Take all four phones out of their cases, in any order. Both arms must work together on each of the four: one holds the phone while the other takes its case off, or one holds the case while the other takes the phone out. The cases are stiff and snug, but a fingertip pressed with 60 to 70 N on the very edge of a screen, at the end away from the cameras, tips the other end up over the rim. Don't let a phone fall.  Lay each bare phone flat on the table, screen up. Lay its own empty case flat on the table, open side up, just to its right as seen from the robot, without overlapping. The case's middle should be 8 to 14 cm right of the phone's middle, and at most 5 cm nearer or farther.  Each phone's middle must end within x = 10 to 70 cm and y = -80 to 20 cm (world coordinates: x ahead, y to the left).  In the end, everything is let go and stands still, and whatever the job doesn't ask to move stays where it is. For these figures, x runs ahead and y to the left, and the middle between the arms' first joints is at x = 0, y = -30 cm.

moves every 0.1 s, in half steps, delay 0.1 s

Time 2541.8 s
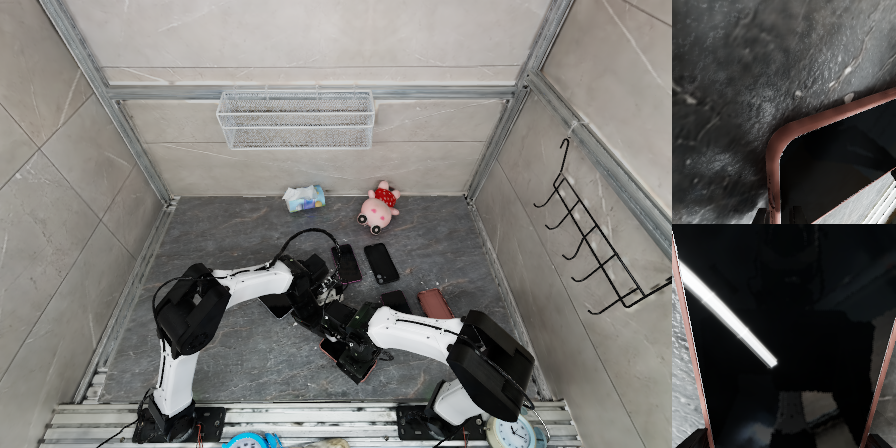C550 R517715314500600499564501577071 L493714332539584462565446447012

R528544488497502488500
R528542488497502488500
R526542489497502488500
R528542488497502488500
R528542488497502488500
R528542488497502488500 L502502499
R528542488497502488500 L503504498
R528544488497502488500 L503506498
R528544488497502488500 L502510496
R528542488497502488500 L501508497
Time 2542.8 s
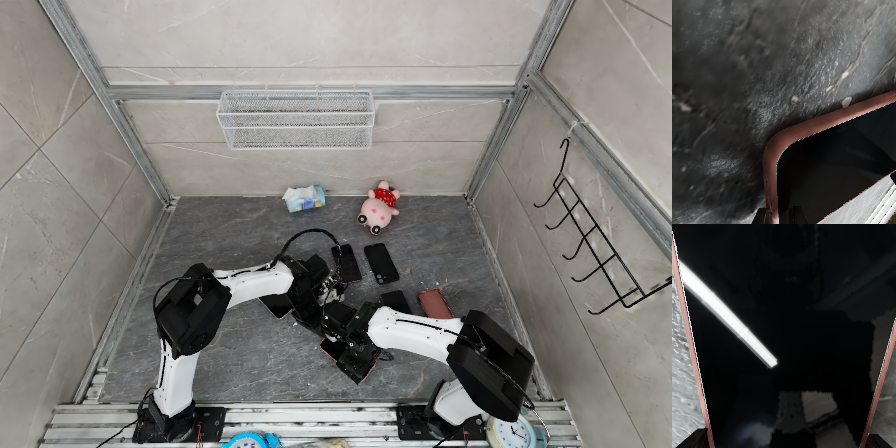C550 R517715314500600499564501577071 L493715332539584463565446446012

R526542489497502488500 L501506497
R528542488497502488500 L500506496
R528542488497502488500 L498506497
R528542488497502488500 L498506497
R528542488497502488500 L498506497
R528544488497502488500 L500506496
R530544487497502488500 L500504496
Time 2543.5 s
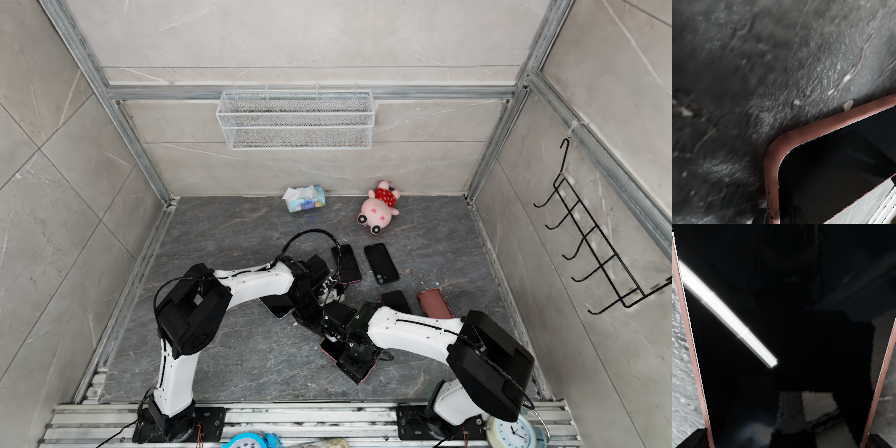C550 R517715314500600499564501577071 L493715332540584463565446447012

R528542488497502488500 L500504496
R526542489497502488500 L500504496
R526542489497502488500 L501506495
R528544488497502488500 L501508495
R528542488497502488500 L502510492
R528542488497502488500 L504512491
R528542488497502488500 L504512491
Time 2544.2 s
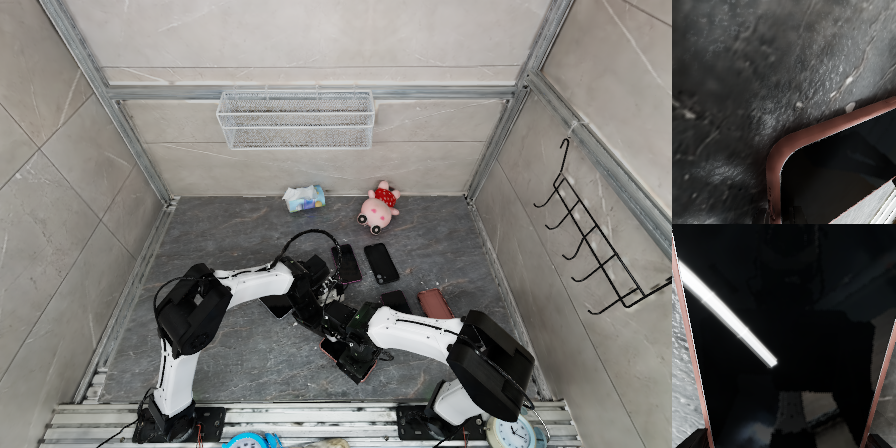C550 R517716314500600499564501577071 L494716332540584463565446447012

R528542488497502488500 L502510492
R528542488497502488500 L501510490
R528542488497500488500 L503510489
R528544488497500488500 L501510490
R528544488497502488500 L501510490
R528542488497502488500 L503510489
R526542489497502488500 L501508490
R528542488497500488500 L501522490500502504500
R528542488497500488500 L500536488502504508500
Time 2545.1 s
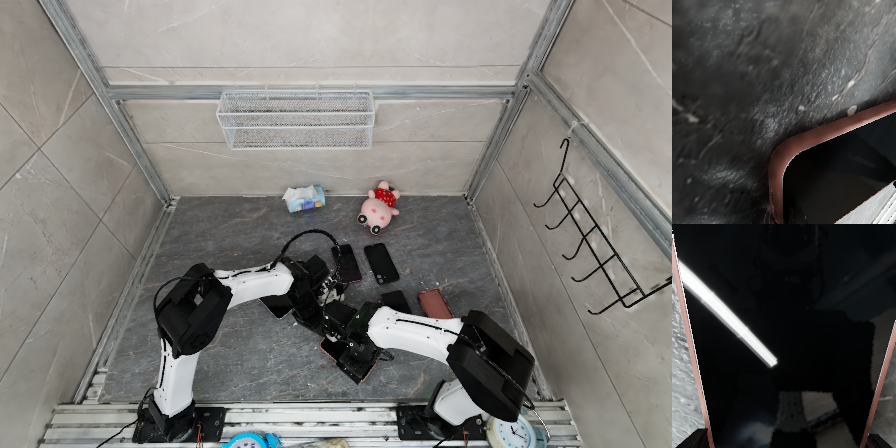C550 R517716314500600499564501577071 L494716332541584464565446447012

R528542488497500488500 L500536488502504508500
R528542488497500488500 L499542487502506511500
R528544488497500488500 L499550487502506511500
R528544488497500488500 L499556487503506512500
R528542488497500488500 L498556485504506511500
R526542489497500488500 L499556487504506511500
R528542488497500488500 L498554485504508511500
R528544488497500488500 L498554485504508511500
R528542488497500488500 L498554485504508511500
R528542488497500488500 L498554485504508511500
R528542488497500488500 L499554487504506511500
R528542488497500488500 L498554485504508511500
R528542488497500488500 L498554485504508511500
R528542488497500488500 L497554488504508511500
R528544488497500488500 L494546490504508511500
R528544488497500488500 L494546490504508511500
R528542488497500488500 L492542491504508511500
R526542489497500488500 L490538492504508511500
R526542489497500488500 L490534494504508511500
R528544488497500488500 L500500500500500500500
R528542488497500488500
R528542488497500488500 L500500500
R526542489497500488500 L498498501
R528542488497500488500 L498496501
R528542488497500488500 L497496502
R528542488497500488500 L497494502
R528544488497500488500 L495492503
R528544488497500488500 L495492503
R528542488497500488500 L495492503
R526542489497500488500 L497492502
R528542488497500488500 L497492502
R528544488497500488500 L495492503
R528542488497500488500 L495492503
R528542488497500488500 L497492502
R528542488497500488500 L497492502
R528542488497500488500 L495492503
R528542488497500488500 L491484505
R528542488497500488500 L488476507
R528544488497500488500 L485470511
R528544488497500488500 L483462515
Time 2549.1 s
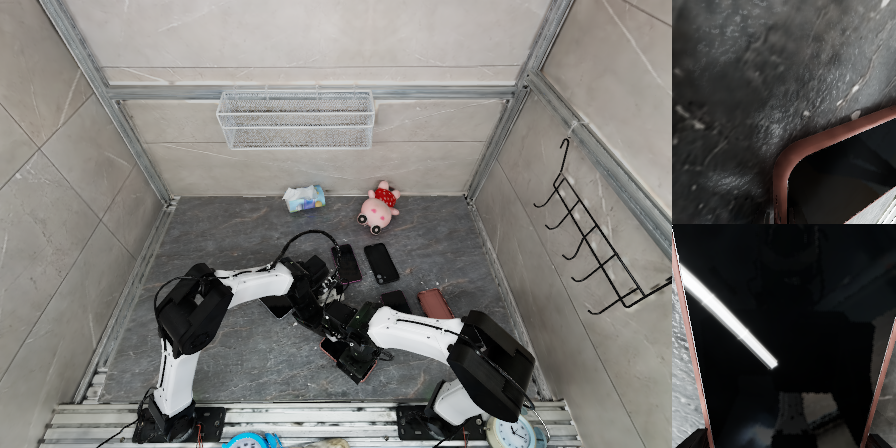C550 R517715314500600499564501577071 L494716332541584464566446448012

R528544488497500488500 L486464513
R526542489497500488500 L491464517
R526542489497500488500 L496466521507500496500
R526542489497500488500 L499466522508500493500
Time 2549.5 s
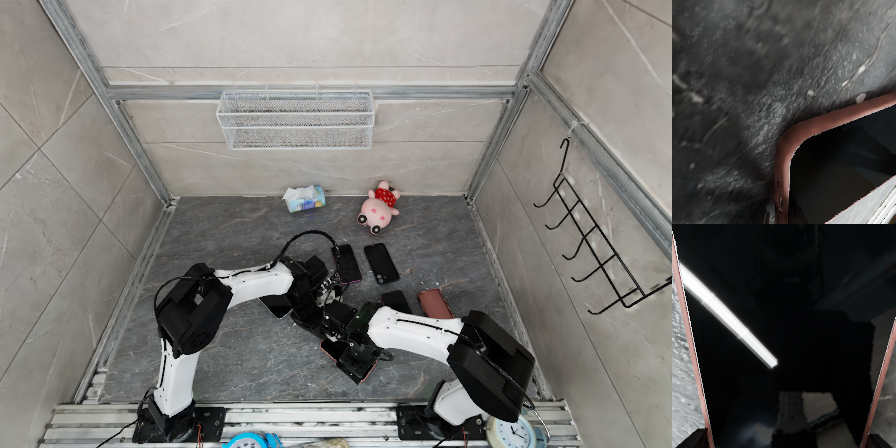C550 R517715314500600499564501577071 L492716331539584461566446449012

R528542488497500488500 L500466523508500493500
R528542488497500488500 L500466523508500493500
R528544488497500488500 L500468521508500493500
R528544488497500488500 L503474512507500496500
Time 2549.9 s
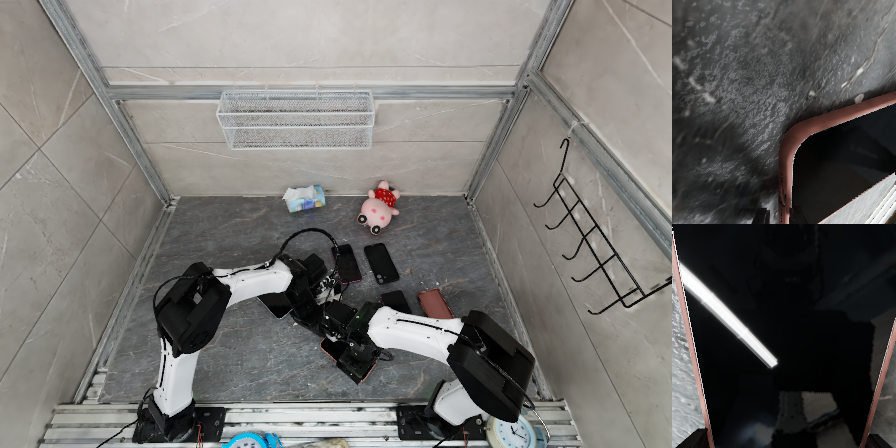C550 R517715314500600499564501577071 L492714333540584463566446448012

R528542488497500488500 L503482505
R528542488497500488500 L501494502
R528542488497500488500
R528542488497500488500 L499504498
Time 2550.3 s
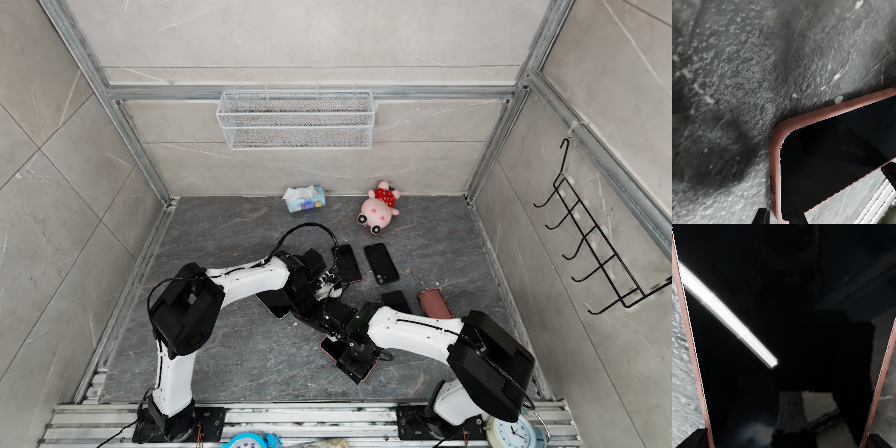C550 R517715314500600499564501577071 L492711334541584464565446447012

R528542488497500488500 L499504498
R528542488497500488500
R528544488497500488500
R528544488497500488500
R528544488497500488500
R526542489497500488500
R526542489497500488500
R526542489497500488500
R528542488497500488500
R528542488497500488500
R530544487497500488500
R528544488497500488500
R528542488497500488500
R523534491498500489500
R518526492499500491500
R516520491499500494500
R512516493499500494500
R509508495500500496500
R502500496499500498500
R504494495
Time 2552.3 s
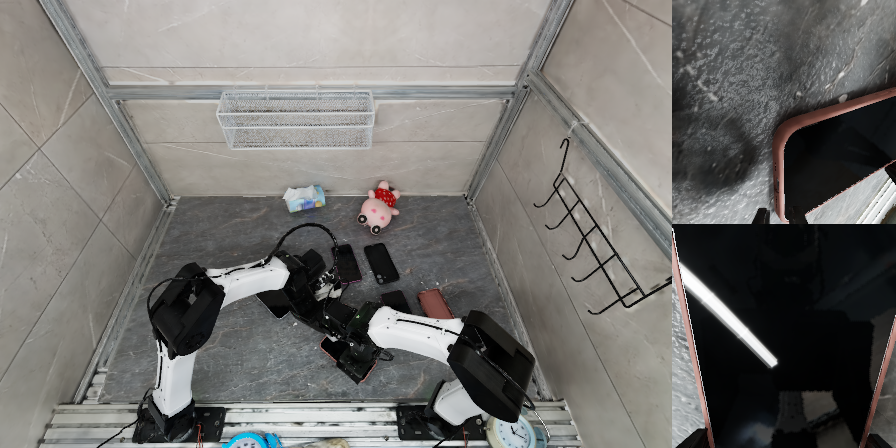C550 R517715314500600499564501577071 L492712334540584465565446447012

R504486495
R502488496
R499488498
R499490498
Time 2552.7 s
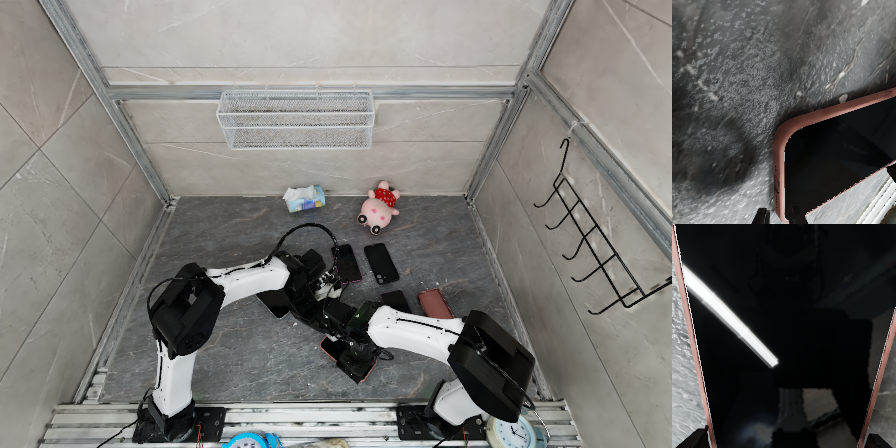C550 R517715314500600499564501577071 L492712334540584464565446447012

R501492497
R501492497
R501492497
R499492498
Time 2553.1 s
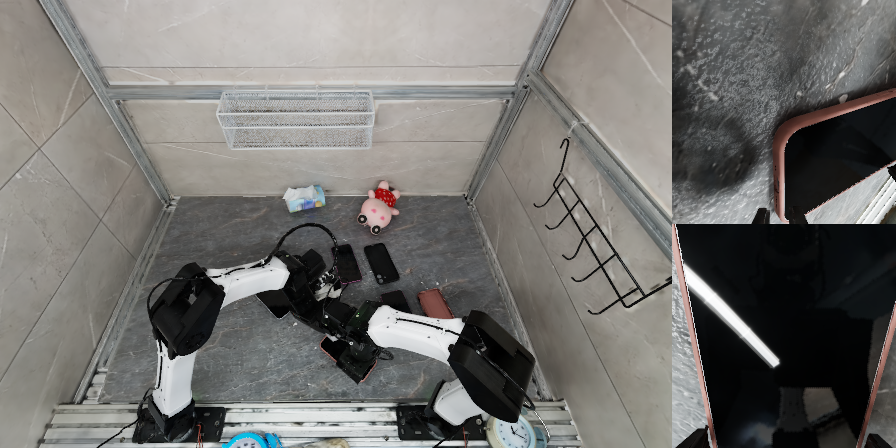C550 R518714314501600498564501577071 L492712334540584464565446447012

R498494501
hold
hold
hold
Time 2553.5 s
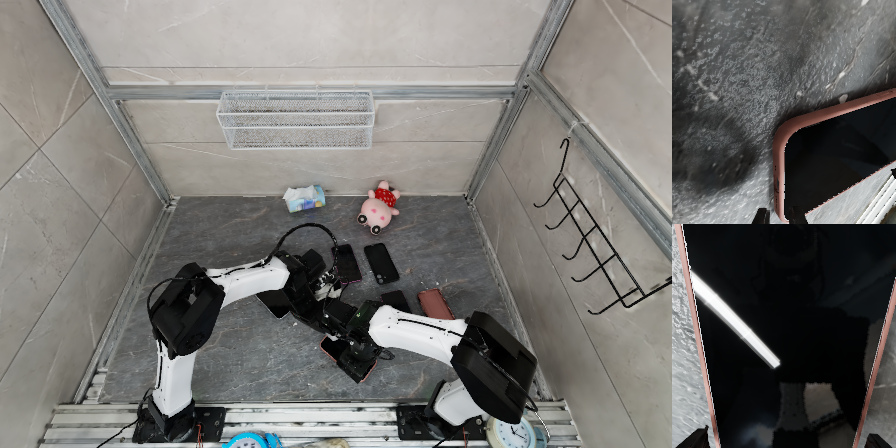C550 R518714314500600499564501577071 L492712334540584464565446447012

R504492495
R509486492
R509488492
R508494493
R506502494
R504504495
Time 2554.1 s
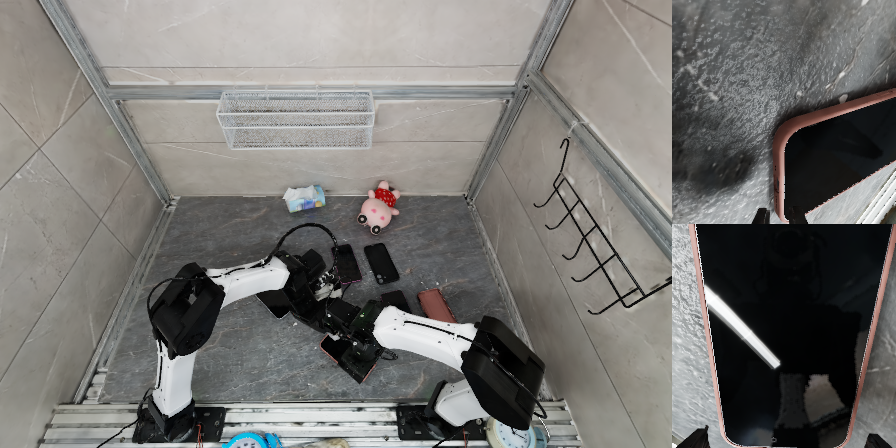C550 R518711313499600499564501577071 L492712334540584464565446447012

R502504496
R502504496
R502504496
R503504498
R503504498
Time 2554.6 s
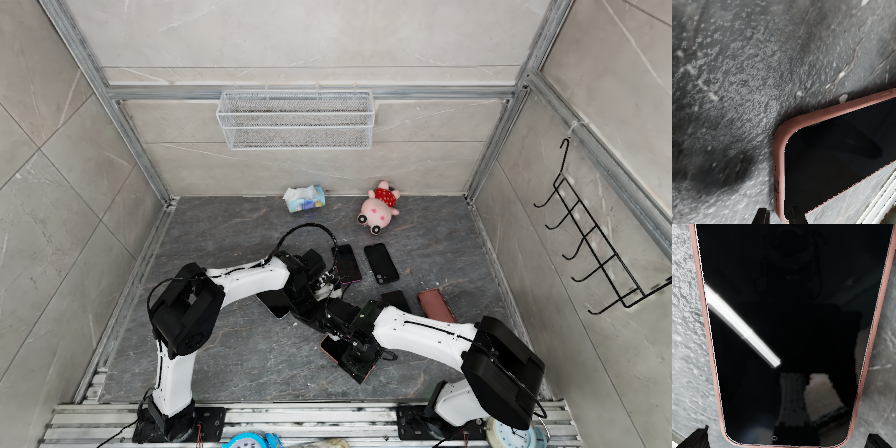C550 R519712313500600499565501576071 L492712334540584464565446447012

R503504498
R503504498
R503504498
R503504498
R502504499
R502504499
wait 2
R499508498
R497512495
R495512496
R496510500
R494508506
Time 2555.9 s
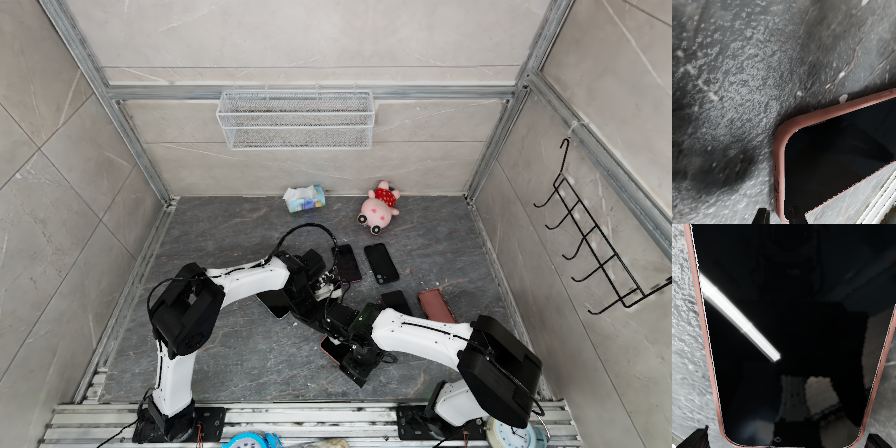C550 R519713311502600498564501577071 L492712334540584464565446447012

R495506507
R497504506
R497502506
R497500506
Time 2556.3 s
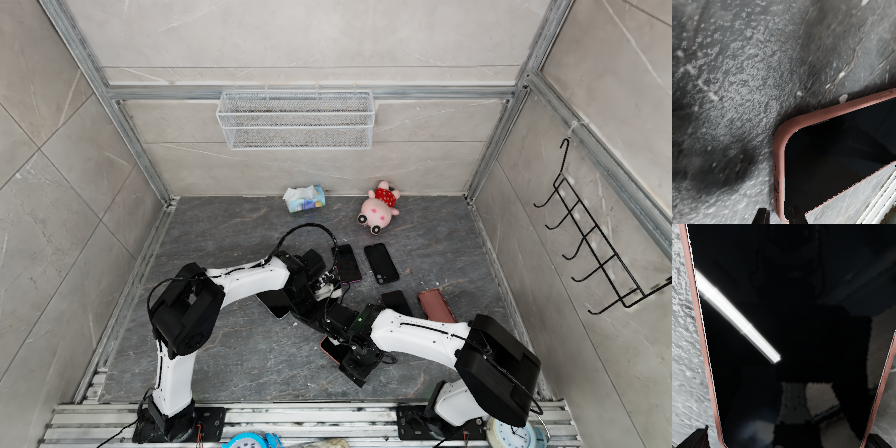C550 R519714312501600498564501577071 L492712334540584464566446447012

R497500506
R497500506
R498500504
R498500504
hold
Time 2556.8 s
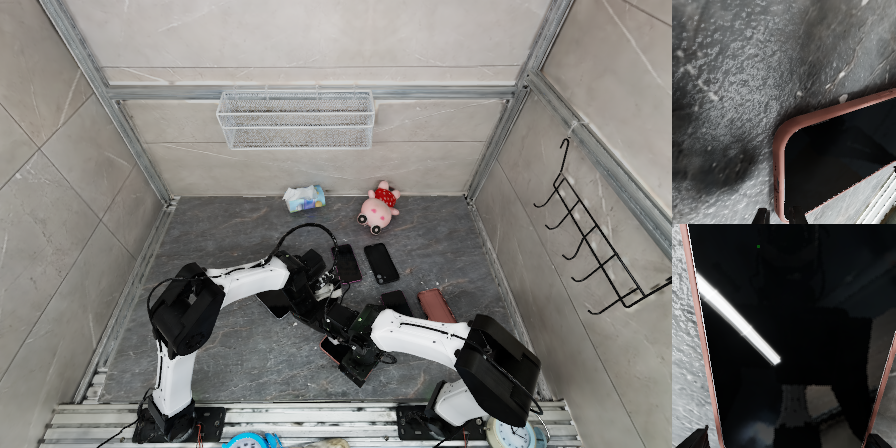C550 R519714312501600498564501577071 L492712334540584464566446447012

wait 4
R501500502
R502500503
hold
hold
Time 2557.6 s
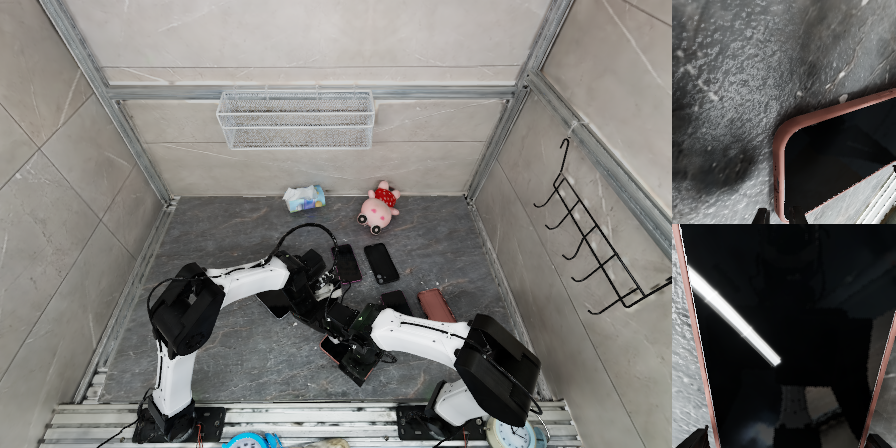C550 R519714313501600498565501576071 L492712334540584464566446447012

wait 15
R500500500
hold
hold
hold
hold
R501500502
hold
hold
hold
hold
hold
R499498498
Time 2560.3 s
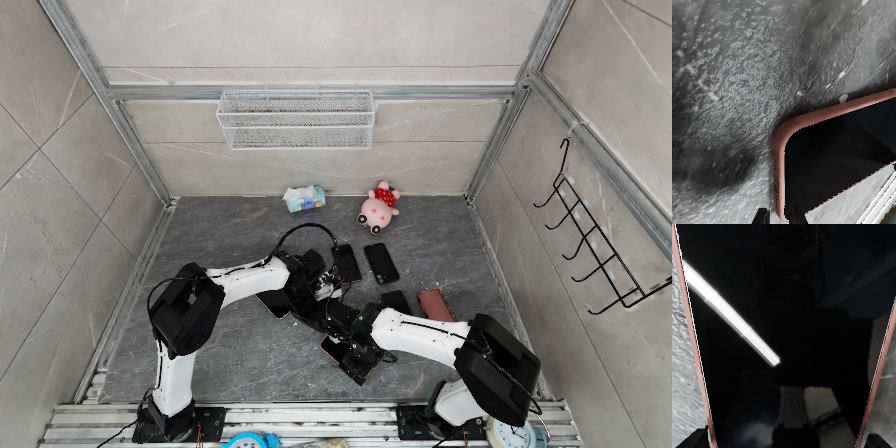C550 R519714313501600498564501577071 L492712334540584464566446447012

R498500497
R498500497
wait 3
R498500497
R497500495
R497500495
R498500497
hold
hold
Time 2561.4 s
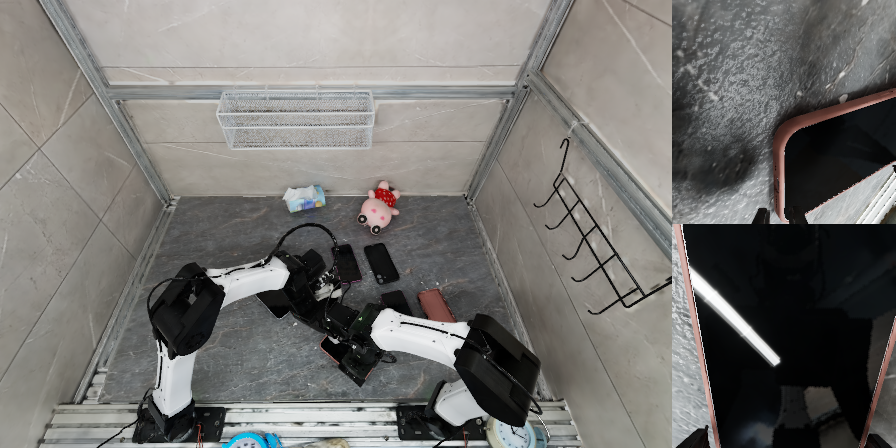C550 R519714312501600498564501577071 L492712334540584464566446447012

hold
hold
hold
hold
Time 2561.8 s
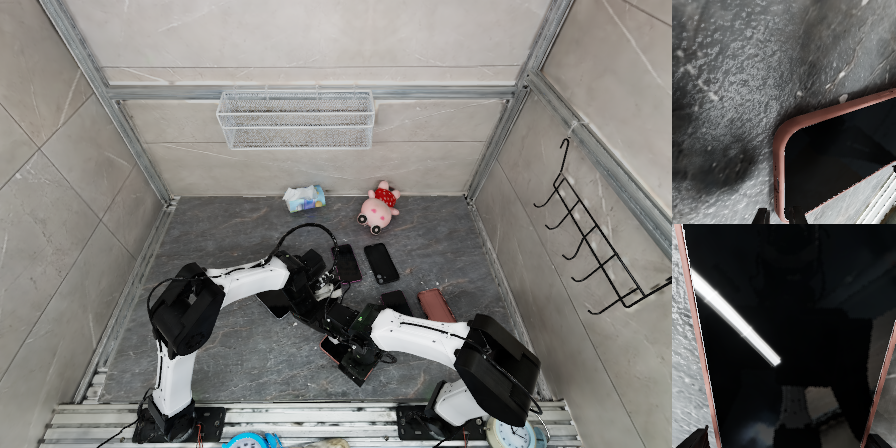C550 R519714312500600499565501576071 L492712334540584464566446447012

hold
hold
hold
hold
hold
hold
hold
hold
hold
hold
hold
hold
hold
hold
hold
R501498502
hold
hold
hold
hold
hold
hold
hold
hold
hold
hold
R498500501501500502500
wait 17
R500500500
R501500502
hold
hold
hold
hold
hold
hold
hold
hold
hold
hold
R500502500
R500506500
R500508500
R500508500
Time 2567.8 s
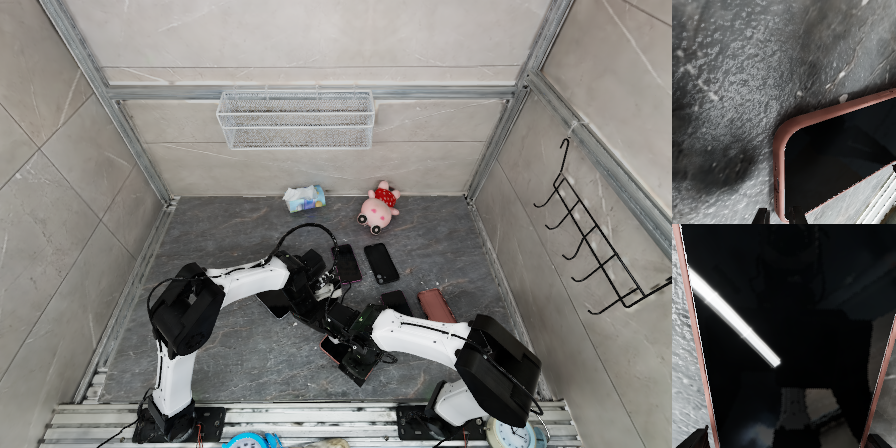C550 R519715312500600499565501576071 L492712334540584464566446447012

R502510499499502498500
R502512499
R505516497
R506520494497502495500
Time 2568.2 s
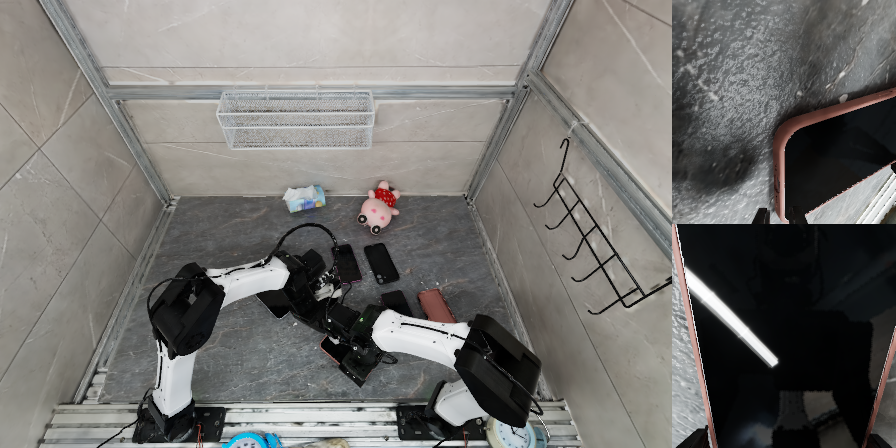C550 R519715312500600499565501576071 L492712334540584464566446447012

R507520496
R507518496
R506518494
R506518494
R507518496
R507518496
R506518494
R506518494
R504516495
R503512498498502497500
R503510498
R502508499
R502504499499502498500
R500502500
R500492500
R500484500
R498484501
R497486502
R495488503
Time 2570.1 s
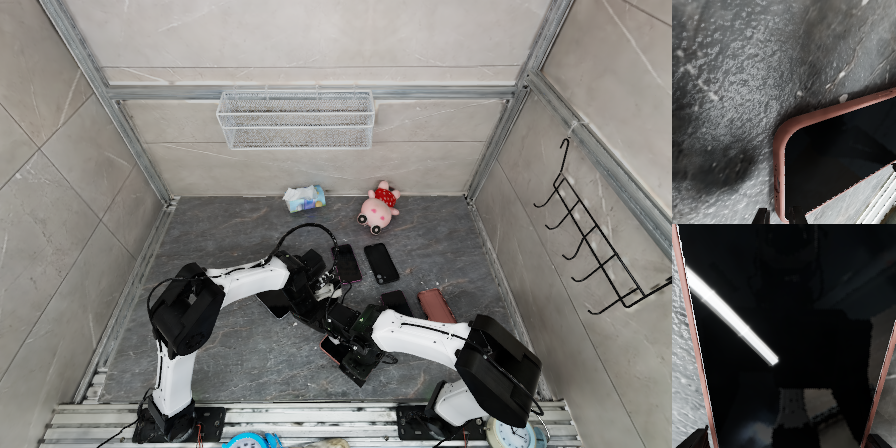C550 R519715312500600499565501576071 L492712334540584464566446447012

R495490503
R495490503
R493490504
R495490503
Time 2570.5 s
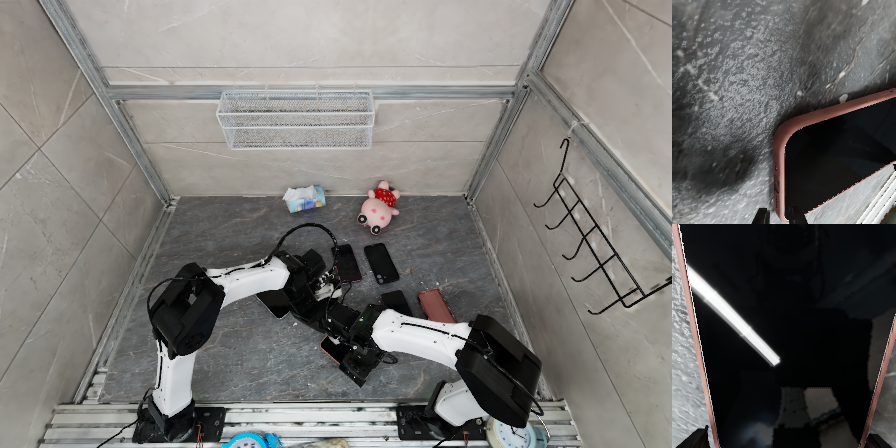C550 R519714312500600499565501576071 L492712334540584464566446447012

R497494502
hold
hold
R498500497
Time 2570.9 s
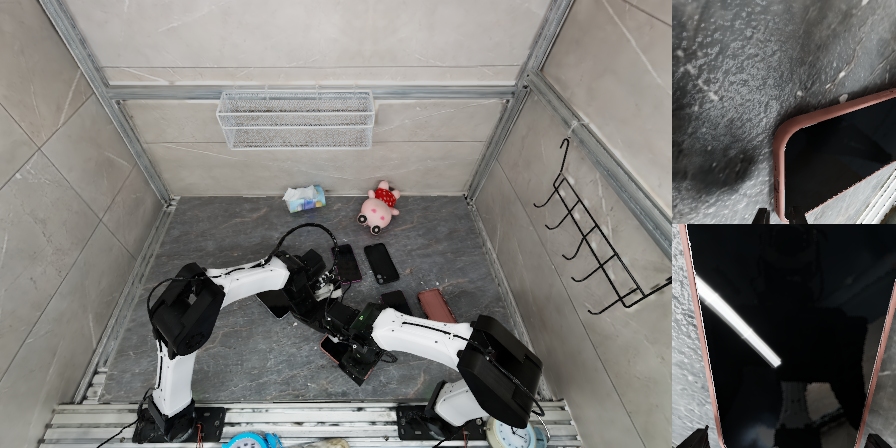C550 R519713313500600499565501576071 L492712334540584464566446447012

R495500496
R496502498
R497506499
R497506499
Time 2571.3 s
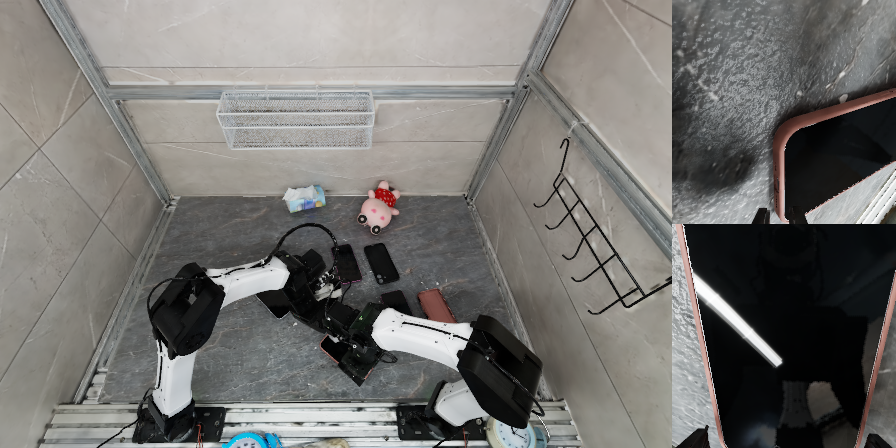C550 R519713312500600499566501575071 L492712334540584464566446447012

R498508501
R498508501
R500508500
R500508500
R501508497
R501508497
R502508499
R502508499
R501508497
R502508496
R504506495
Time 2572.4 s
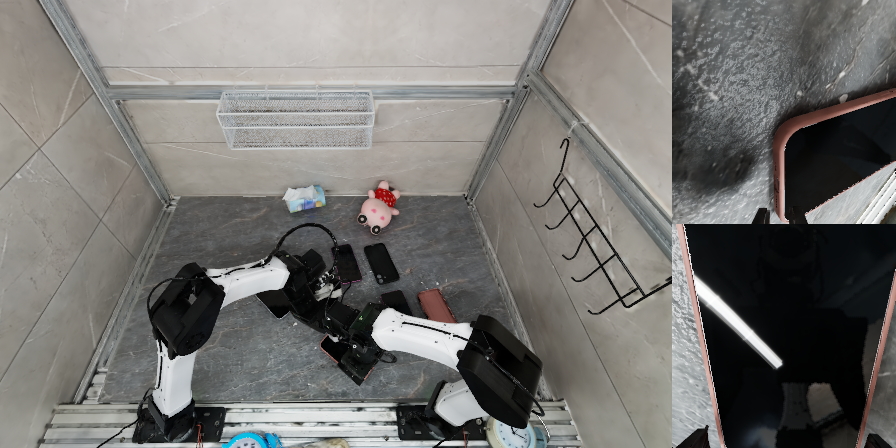C550 R518714313500600499566501575071 L492712334540584464566446447012

R503504498
R502502499
hold
hold
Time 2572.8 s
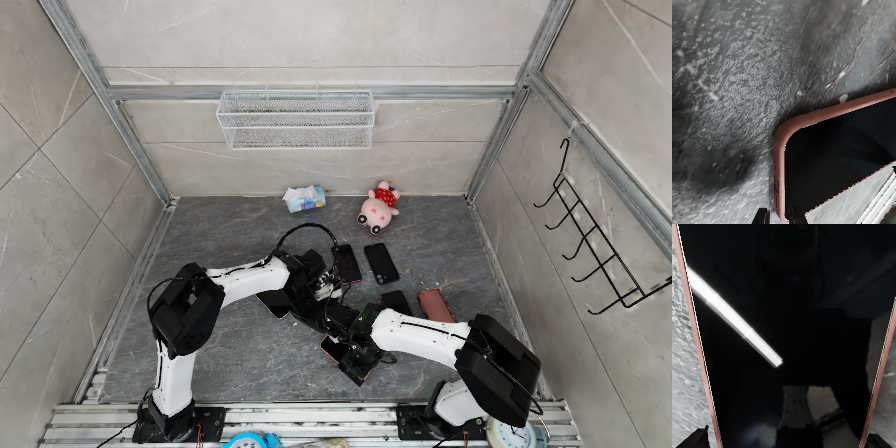C550 R519714312500600499566501575071 L492712334540584464566446447012

hold
hold
R503500501
hold
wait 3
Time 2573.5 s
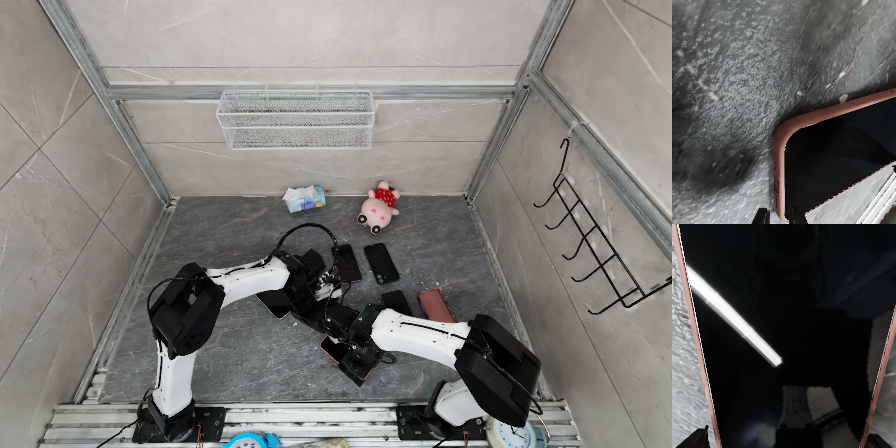C550 R519714312500600499565501576071 L492712334540584464566446447012

hold
hold
hold
hold
hold
hold
hold
hold
hold
hold
hold
hold
hold
hold
hold
hold
hold
hold
hold
hold
hold
hold
hold
hold
R501500502
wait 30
R501500502
hold
hold
hold
hold
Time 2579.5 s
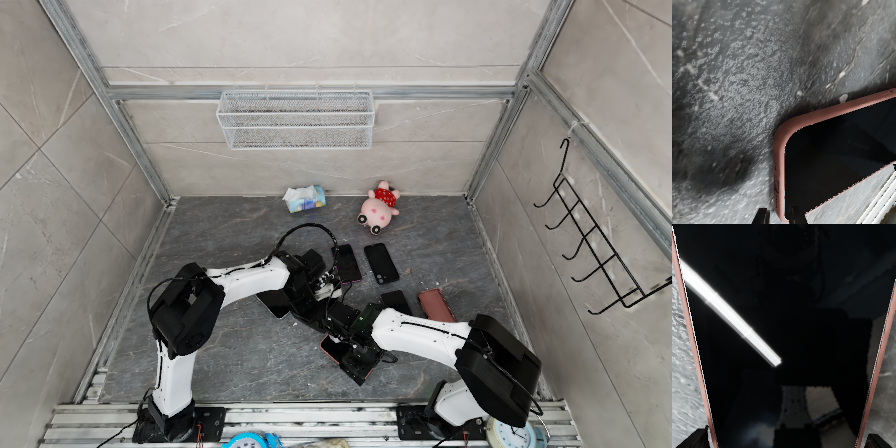C550 R519714313500600499565501576071 L492712334540584464566446447012

R499500498
R498500497
R498500497
hold
hold
hold
R496500498
R495500496
R495500496
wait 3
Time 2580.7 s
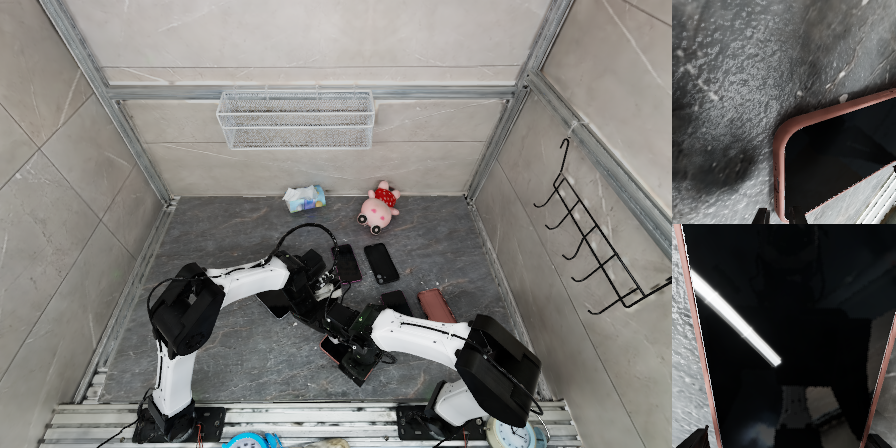C550 R519714312500600499565501576071 L492712334540584464566446447012

hold
hold
hold
hold
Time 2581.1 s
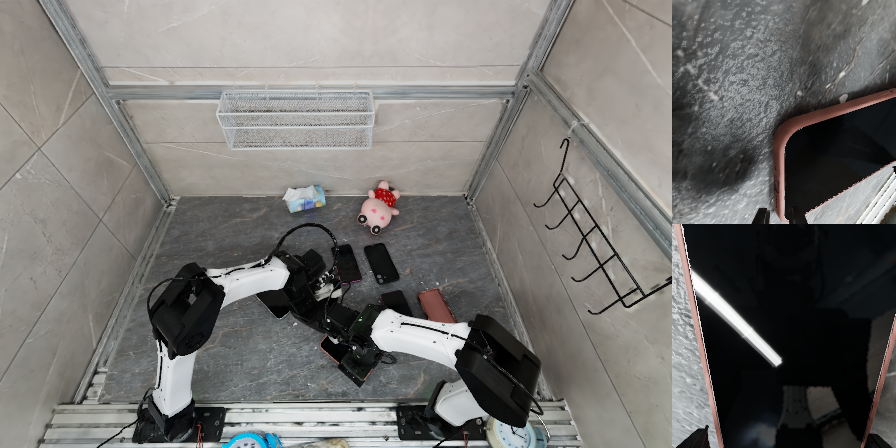C550 R519714312500600499566501575071 L492712334540584464566446447012

hold
hold
hold
hold
hold
hold
hold
hold
R501500502500502500500
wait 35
R501500502
hold
hold
hold
hold
hold
hold
hold
hold
hold
hold
hold
R500504500
R500508500
R500508500
R502508499
R503510498
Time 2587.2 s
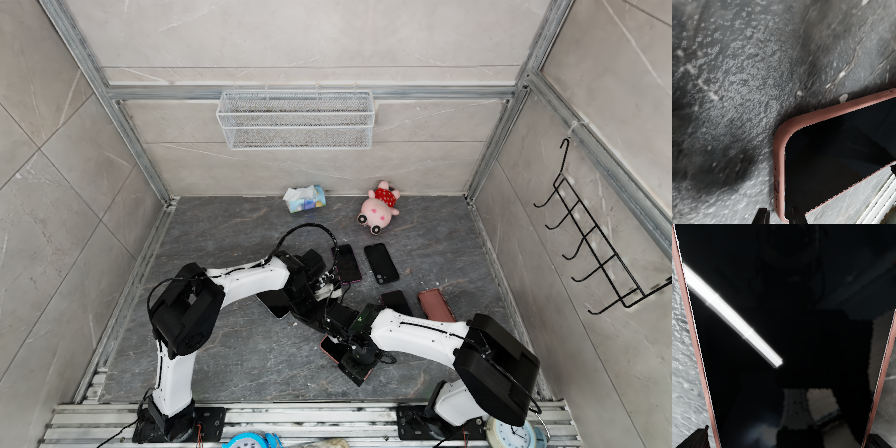C550 R519715312500600499566501575071 L492712334540584464566446447012

R507514496
R508518493498500497500
R513522490
R511520491
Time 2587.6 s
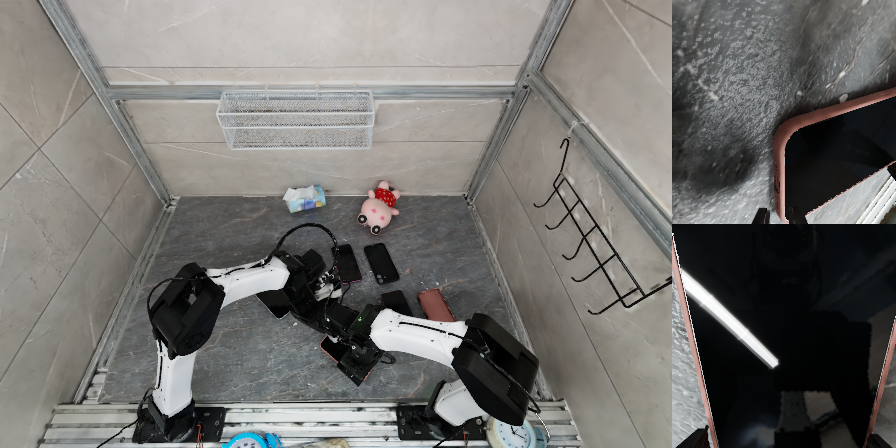C550 R518715313500600499566501575071 L492712334540584464566446447012

R511516491
R511516491
R511516491
R511516491
R511514491
R511514491
R511514491
R511512491
R509508492
R509506492
R508504493499500498500
R506500494
R506498494
R506490494
R506480494
R504482495
R502482496
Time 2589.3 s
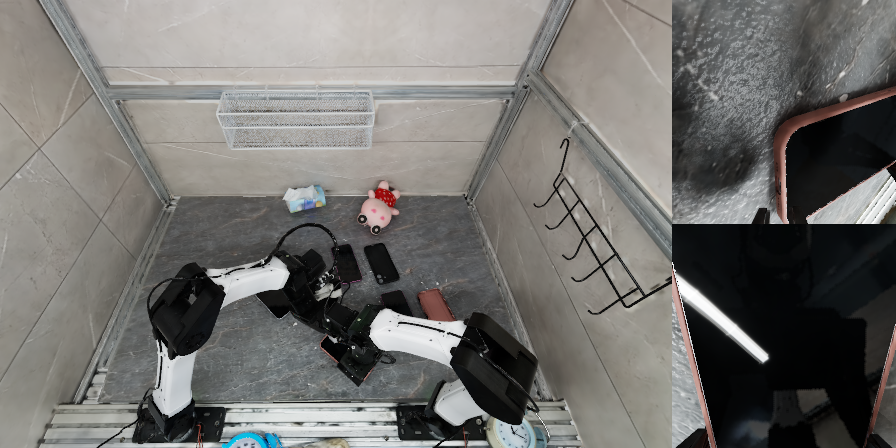C550 R518715313501600499566501575071 L492712334540584464566446447012

R502484499
R500484500
R500484500
R500484500
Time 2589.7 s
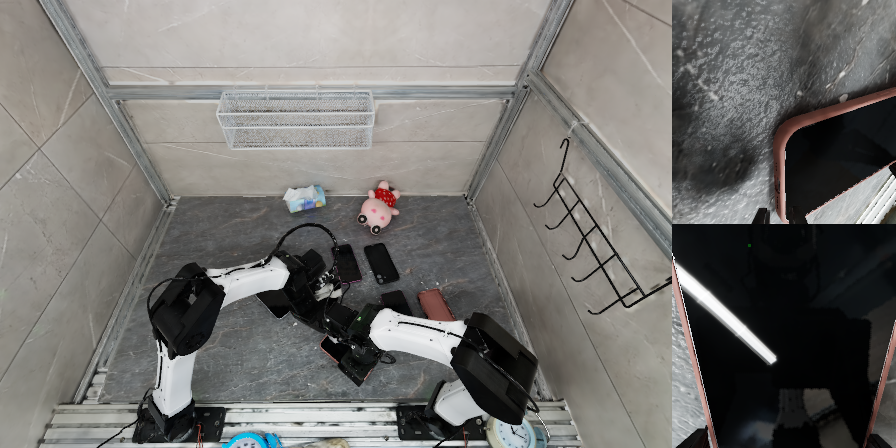C550 R519715312501600498566500575071 L492712334540584464566446447012

R498488501
R498492501
hold
hold
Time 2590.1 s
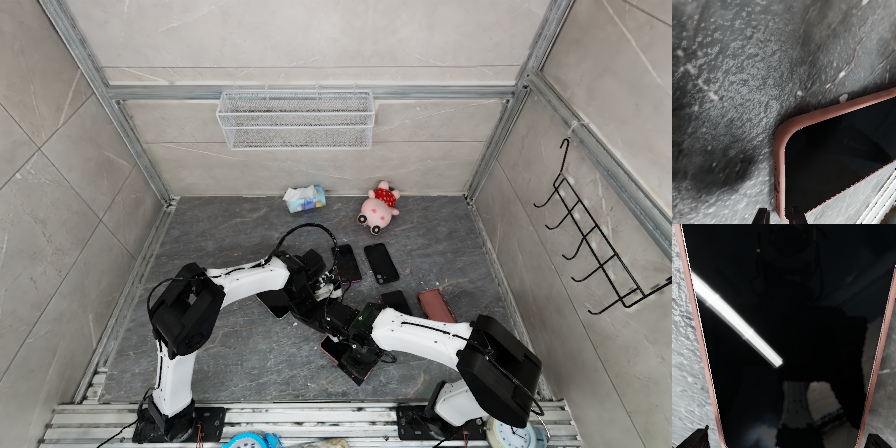C550 R519713313500600499566501575071 L492712334540584464566446447012

hold
R496500498
R494500497
R495504499
R497506499
R497508499
R497508499
R499508498
R499508498
R501508497
R501508497
R502508496
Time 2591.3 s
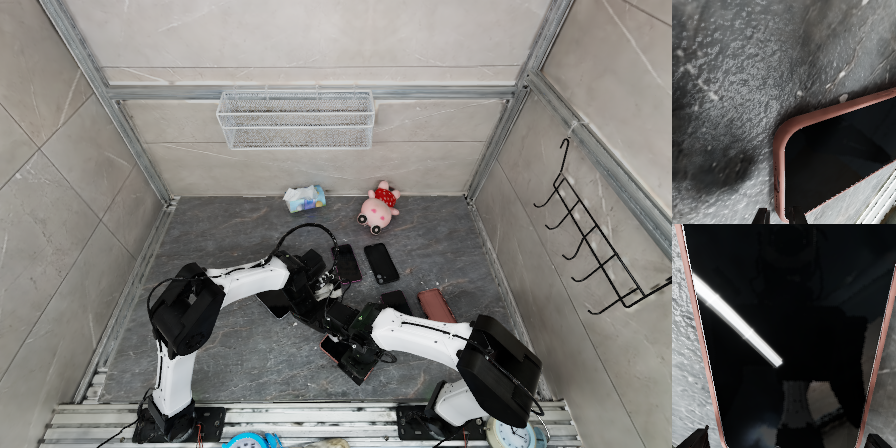C550 R518713313500600499566501575071 L492712334540584464566446447012

R502508496
R505506497
R503504498
R503504498
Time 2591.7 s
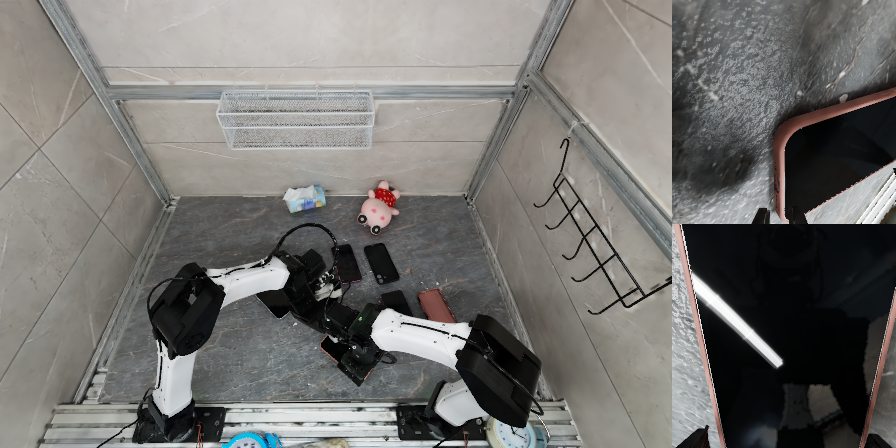C550 R519714312500600499566501575071 L492712334540584464566446447012

hold
hold
hold
hold
R501500502
R502500503
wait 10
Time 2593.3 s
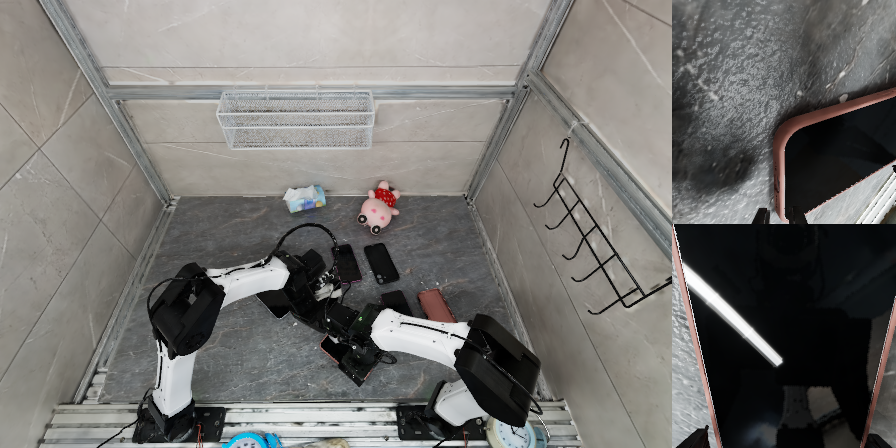C550 R519714312501600499566500575071 L492712334540584464566446447012

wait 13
R501500502
hold
hold
hold
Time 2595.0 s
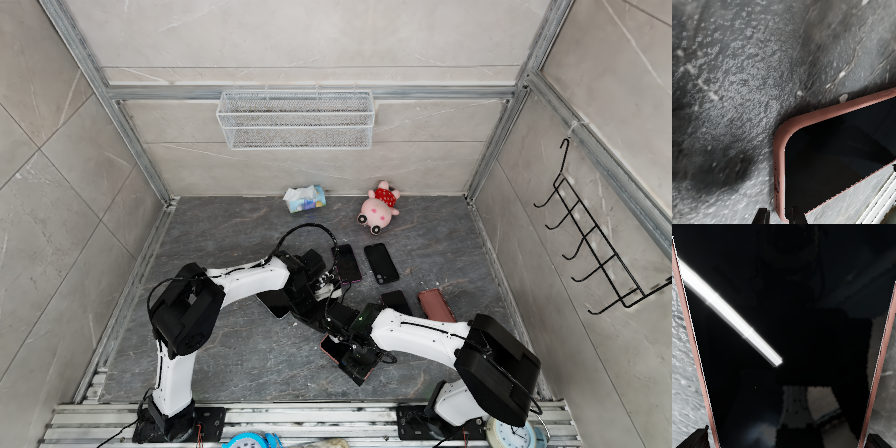C550 R519714313501600499566500575071 L492712334540584464566446447012

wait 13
R500500500501502502500
hold
hold
hold
hold
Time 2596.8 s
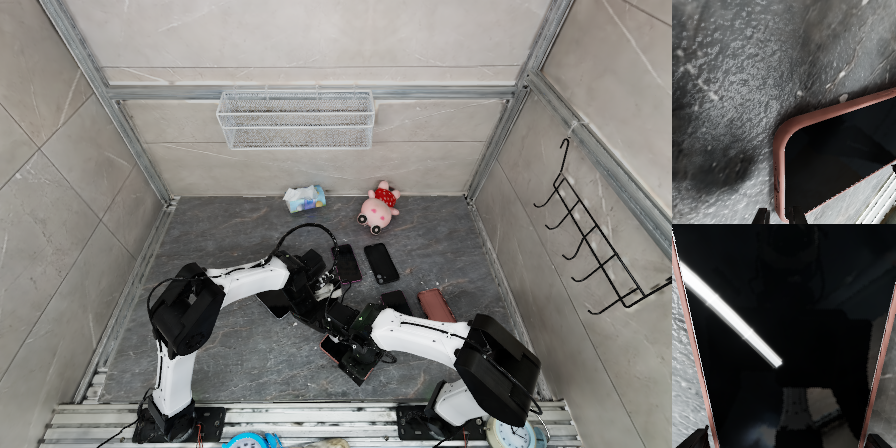C550 R519714313500600499566501575071 L492712334540584464566446447012

hold
hold
hold
hold
hold
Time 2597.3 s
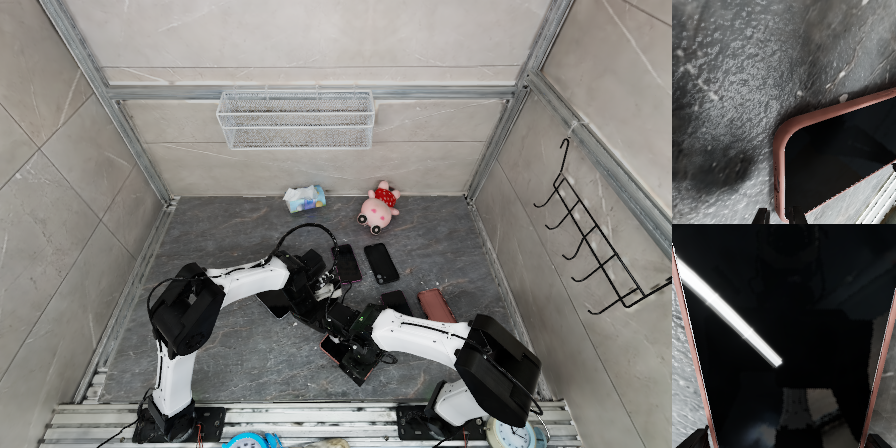C550 R519715312500600499566500575071 L492712334540584464566446447012

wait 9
R500498500
hold
hold
hold
hold
hold
R500500500
hold
hold
hold
hold
hold
R501504502
R501508502
R500508500
R501508497
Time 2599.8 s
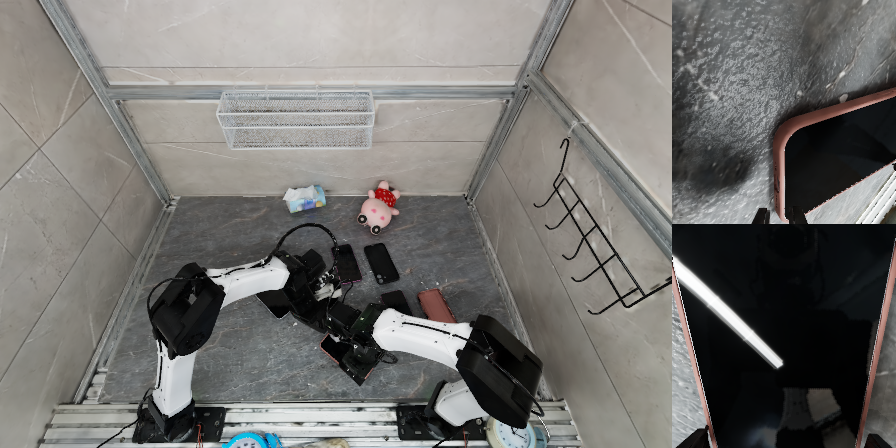C550 R519714313500600499567501574071 L492712334540584464566446447012

R501512497
R504516495498500497500
R506518494
R506520494497498495500
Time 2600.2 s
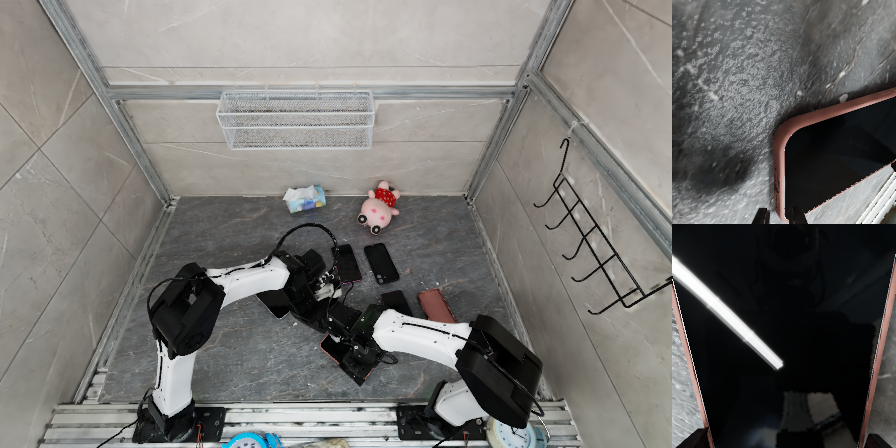C550 R519715313500600500567501574071 L492712334540584464566446447012

R506520494497498495500
R506520494497498495500
R506520494497500495500
R506518494497500495500
R506518494497498495500
R506518494497498495500
R506518494497498495500
R506518494497500495500
R504516495
R504514495
R502510496498498497500
R501506497
R502504499
R500500500499500498500
R500492500
R499484498
R499484498
R497486502
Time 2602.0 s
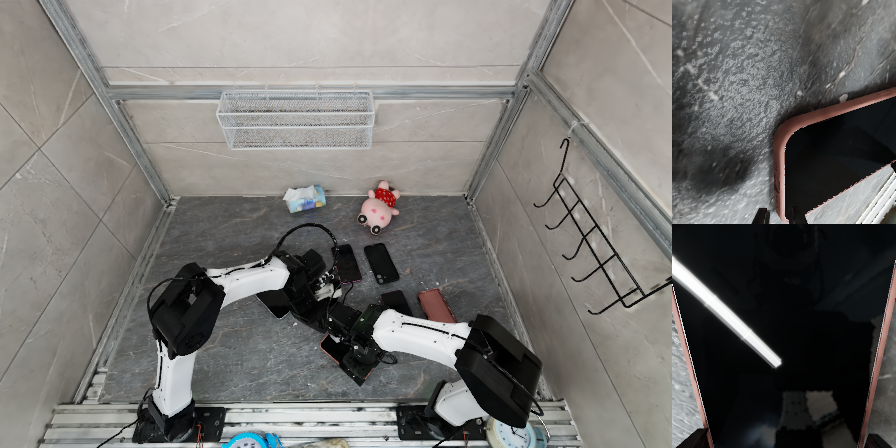C550 R520715313500600499567501574071 L492712334540584464566446447012

R495486503
R493488504
R493488504
R493488504
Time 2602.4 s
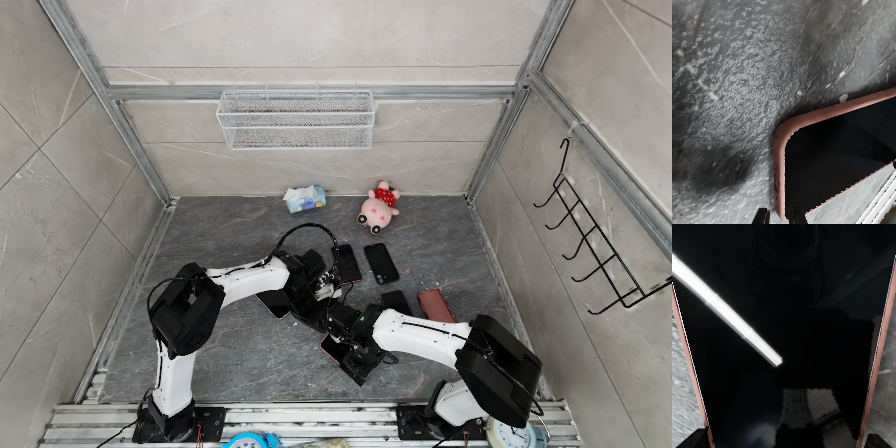C550 R520715313501600499567500574071 L492712334540584464566446447012

R495490503
R498494501
hold
hold
